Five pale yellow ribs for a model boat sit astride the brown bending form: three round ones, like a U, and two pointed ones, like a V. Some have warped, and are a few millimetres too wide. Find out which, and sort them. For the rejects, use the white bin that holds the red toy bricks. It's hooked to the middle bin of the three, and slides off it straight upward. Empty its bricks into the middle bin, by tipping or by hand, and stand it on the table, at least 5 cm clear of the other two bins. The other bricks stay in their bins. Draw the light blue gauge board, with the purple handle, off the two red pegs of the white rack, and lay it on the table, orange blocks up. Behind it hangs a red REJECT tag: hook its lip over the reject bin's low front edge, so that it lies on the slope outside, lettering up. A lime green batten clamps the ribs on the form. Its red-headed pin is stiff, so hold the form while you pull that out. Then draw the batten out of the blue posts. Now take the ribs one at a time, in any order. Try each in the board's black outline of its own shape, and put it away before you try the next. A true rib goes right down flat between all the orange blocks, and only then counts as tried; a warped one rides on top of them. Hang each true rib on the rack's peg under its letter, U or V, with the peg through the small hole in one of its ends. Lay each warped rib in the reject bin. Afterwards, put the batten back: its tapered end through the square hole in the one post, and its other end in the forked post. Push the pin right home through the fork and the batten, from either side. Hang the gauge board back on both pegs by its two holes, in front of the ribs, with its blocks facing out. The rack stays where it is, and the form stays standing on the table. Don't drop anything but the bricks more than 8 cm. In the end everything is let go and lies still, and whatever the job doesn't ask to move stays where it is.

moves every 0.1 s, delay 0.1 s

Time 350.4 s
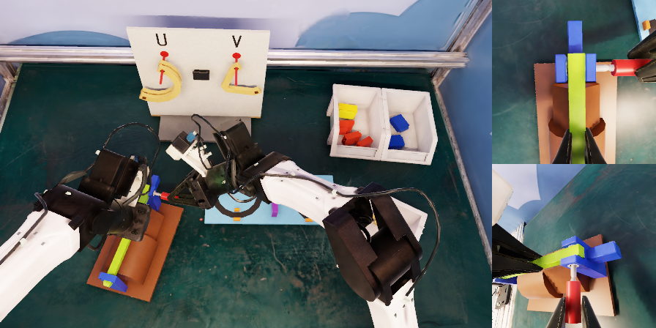C561 R468690335413548488521559578013 L451690324509594534596501473013

R494500501
R497500500
hold
hold
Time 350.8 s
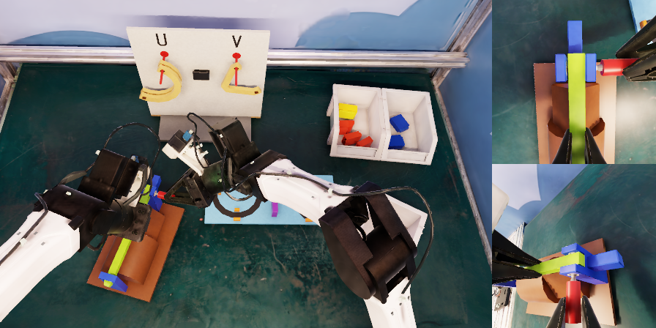C561 R466690336413548487521559578013 L451690324510594534596500472013

R499500500502499499528 L500500500500500500540
R499500500502499500528 L499500500500499500540
R499500500501499500522 L497500501501498501540
R502503500 L489501502501495504540
R504504501 L487501502500495504540
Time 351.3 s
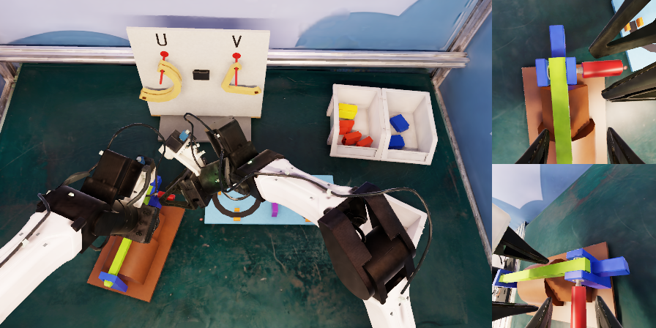C561 R465689335413547487519557580040 L455690323515593533595496468066

R504504501 L488501501500495504522
R503503501 L490501500500496503505
R502503500 L492501499500497503500
R502503499 L494502498499498502500
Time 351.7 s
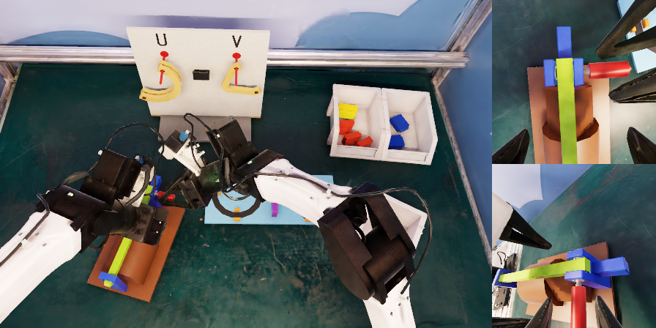C561 R465689335413547486519557580040 L453690324512593534595499470096

R502503500 L497502498
R502502500 L498502498
R502502500
R513496502
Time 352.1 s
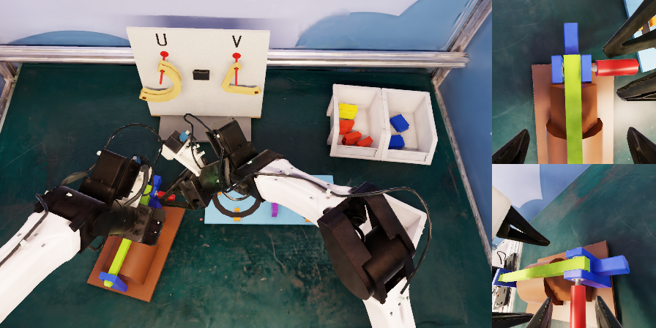C561 R465689335413548486519558580040 L452690324510593534596500471096

R524490504500501499500
R533479505499502498500 L502494499
R537466502499503497500 L503487499
R531447498499504496500 L510482508501499501500
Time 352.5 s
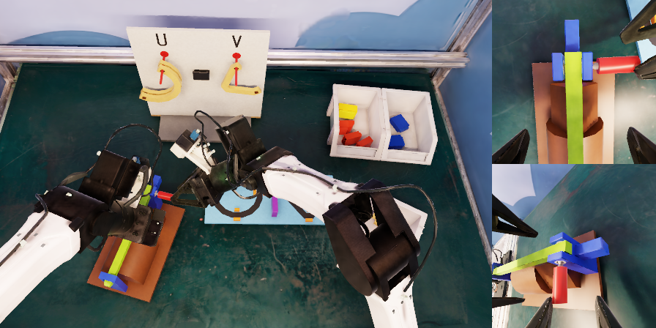C561 R472691338415551487524559577040 L452690323510594533596500472096

R526439496499505493500 L517477518503499502500
R521440496497506491500 L521477526504499502500
R523444497495509487500 L522483527502499504500
R530449496493513483500 L521485527501498505500
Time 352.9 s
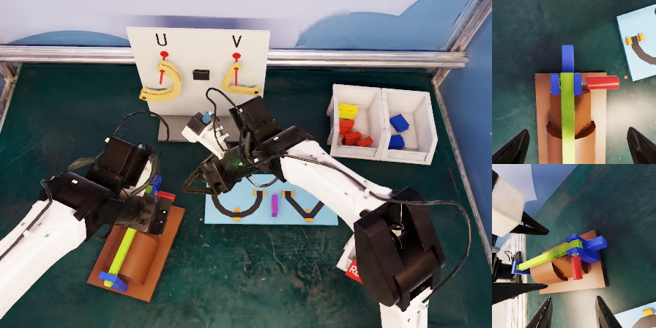C561 R478677338418556489531560574040 L456684328508593535596502473096

R536466496491515480500 L516488520501498504500
R538479495490516478500 L509493511
R538498495489517477500 L502498503
R538510495488517477500 L502499502
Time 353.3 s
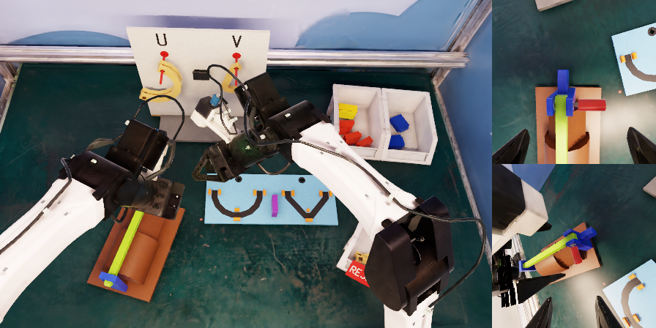C561 R486669339428569494549558565040 L460681333505593536597505474096

R538516497489517478500 L504498503
R537517499490518478500 L504498504
R536518501491518478500 L504498504
R535520502491517478500 L503498503
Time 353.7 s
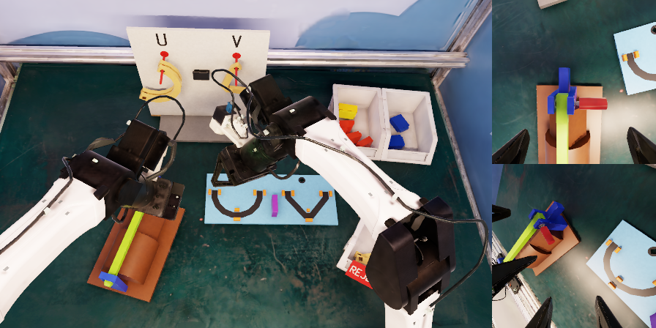C561 R495675338444582495570551550040 L460681333504593536597506475096

R534522503490517478500 L502499502
R535525503490517477500 L502499501
R536526502489517477500
R536525500489517477500
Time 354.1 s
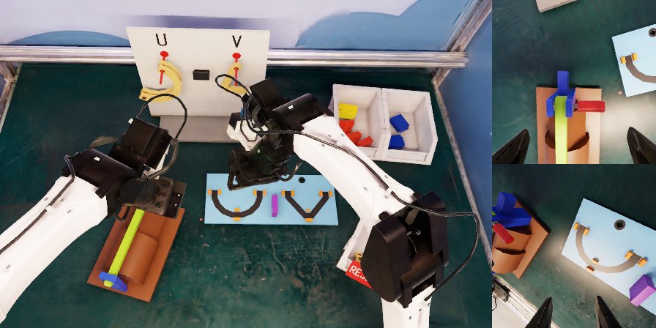C561 R504683339461592493585539535040 L460681333504593536597506475096

R536524500490517477500
R535522500490517477500
R528515499493513482500
R526512499494512484500
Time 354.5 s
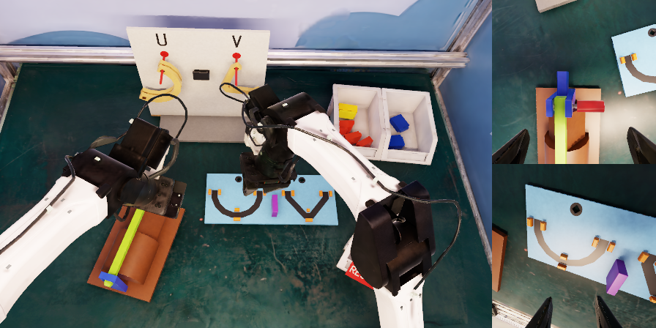C561 R512691340478597489595524519040 L460681333504593536596506474096

R524509497494510486500
R522509498494510487500
R520509498495509488500
R517506497496507490500
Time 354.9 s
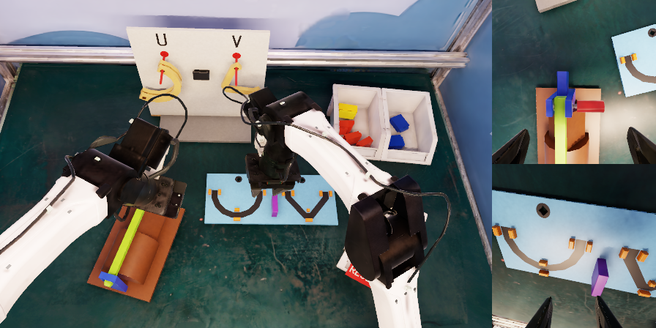C561 R517695341488598486599514510040 L460681333504593536597506474096

R515503497496506491500
R515503497496505491500
R515504497496506491500
R516505496496506491500
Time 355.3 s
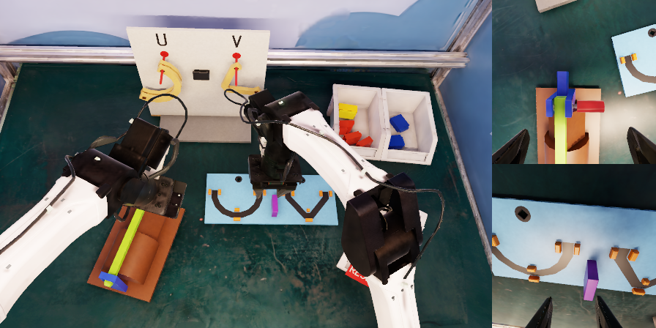C561 R519697341493598484600508506040 L460681333504593536597506474096

R515504496496505491500
R513501497497504493500
R511499497497503494500
R510498496498503495500
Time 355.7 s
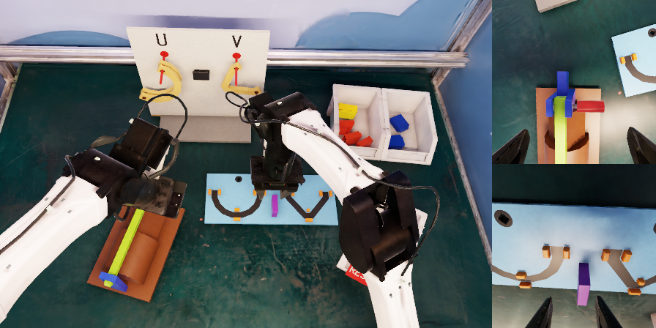C561 R521699341496598482600504502040 L460681333504593536597506474096

R509497496498502495500
R508498496498502496500
R508498496498502496500
R507498497498502496500
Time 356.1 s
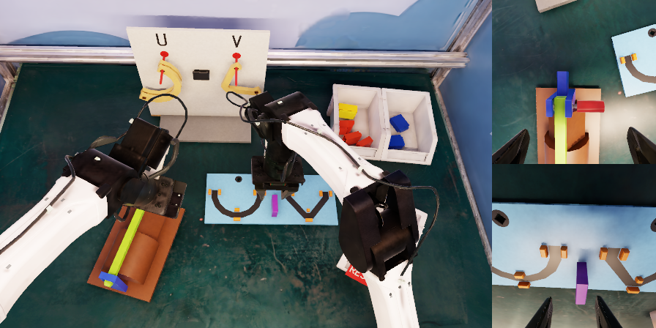C561 R521699341497598481600503502040 L460681333504593536597506474096

R505498498499501497500
R503499499
hold
hold
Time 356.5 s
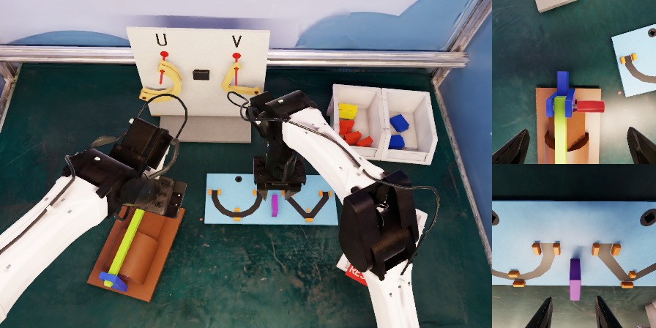C561 R523698340500598481600500500040 L460681333504593536597506474096

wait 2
R499508498 L499507504
R499514497 L498512506
R499518496499500501500 L497515508500499500500
R498514498 L498513506
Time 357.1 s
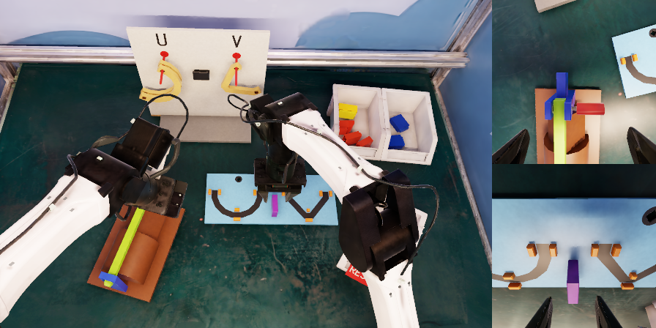C561 R524701339501598479600499500040 L461682334504593536597506474096

R496511500 L497514504
R496510500 L496515503
R497511499 L495516502
R496510499 L495517502
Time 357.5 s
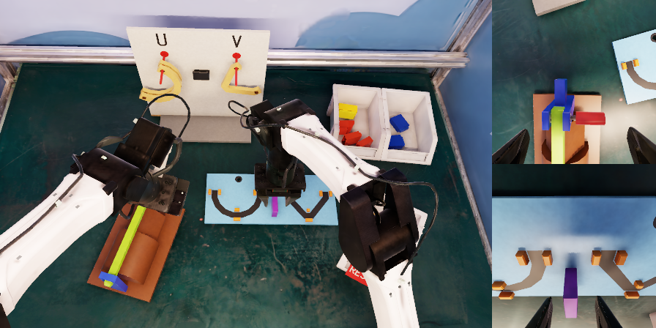C561 R524704339501598479600499500040 L461684336504593537597506475096

R496510499 L495516502
R495510498 L496516502
R495507498 L496513501
R495504499 L496511500
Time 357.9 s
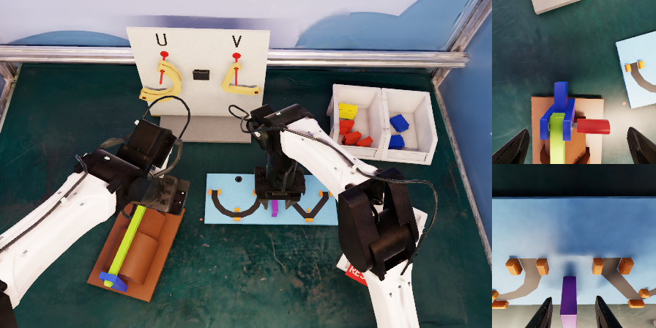C561 R524707338501598479600499500040 L461686337504593537597506475096

R495502500 L496509499
R496501499 L495509498
R496501498 L495509497
R496501498 L495509497
